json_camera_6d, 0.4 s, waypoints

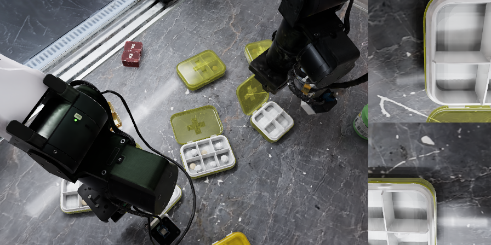R -84 122 520, 15 46 88, -70 67 -24, 37. L 168 -74 624, -3 41 91, -75 59 -29, 1. Camera 569, 0 -46 -89
{"right": {"position": [-0.084, 0.122, 0.520], "rotation": [0.699, 0.579, -0.420, -0.700, 0.673, -0.236], "gripper": 0.037}, "left": {"position": [0.168, -0.074, 0.624], "rotation": [0.660, 0.693, -0.289, -0.751, 0.592, -0.293], "gripper": 0.001}}

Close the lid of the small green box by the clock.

{"right": {"position": [-0.073, 0.119, 0.505], "rotation": [0.714, 0.522, -0.467, -0.663, 0.718, -0.213], "gripper": 0.038}, "left": {"position": [0.171, -0.070, 0.617], "rotation": [0.621, 0.779, -0.086, -0.762, 0.575, -0.296], "gripper": 0.000}}
